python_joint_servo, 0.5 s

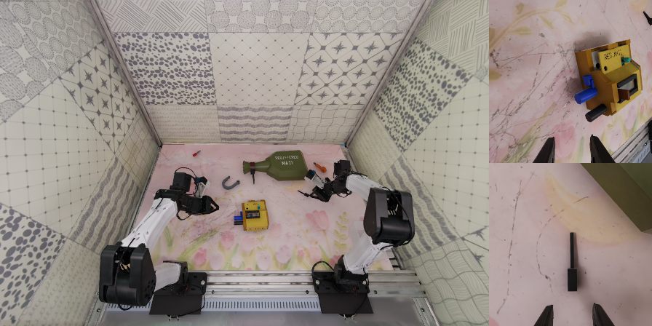R joints -7 101 62 -34 -26 -57, 365 -276 52, 30 40 -87, 80 -61 0, 32. L joints -5 71 48 -45 34 -5, 248 188 127, 24 -61 -76, -18 -80 58, 30. Camera -128 62 882, 63 0 -77, 0 -100 0
right.servo_j([-0.118, 1.762, 1.076, -0.600, -0.446, -0.990])
right.gripper.move(0.032)
left.servo_j([-0.080, 1.247, 0.829, -0.790, 0.601, -0.092])
left.gripper.move(0.030)

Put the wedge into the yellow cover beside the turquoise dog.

right.servo_j([-0.085, 1.824, 1.065, -0.524, -0.430, -0.960])
right.gripper.move(0.031)
